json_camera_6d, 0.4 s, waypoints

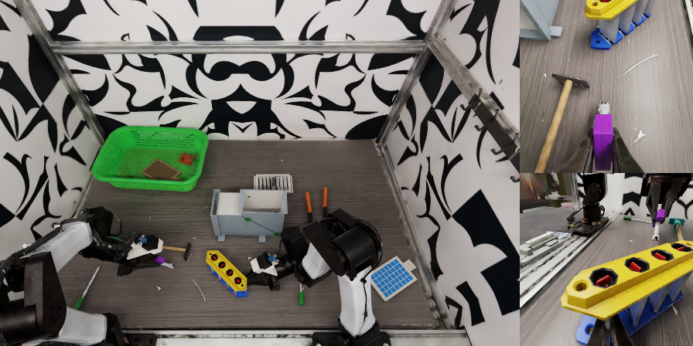R -43 311 835, -94 35 -7, -32 -76 57, 4. L -297 253 835, 69 41 60, 7 78 -62, 14. Camera 884, 1 -62 -79
{"right": {"position": [-0.043, 0.311, 0.835], "rotation": [-0.146, -0.555, -0.819, -0.320, -0.757, 0.570], "gripper": 0.004}, "left": {"position": [-0.297, 0.253, 0.835], "rotation": [0.723, -0.464, -0.511, 0.066, 0.783, -0.618], "gripper": 0.014}}

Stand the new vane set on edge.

{"right": {"position": [-0.043, 0.311, 0.835], "rotation": [-0.146, -0.556, -0.818, -0.320, -0.756, 0.571], "gripper": 0.000}, "left": {"position": [-0.306, 0.270, 0.840], "rotation": [0.514, -0.656, -0.553, 0.343, 0.748, -0.568], "gripper": 0.000}}
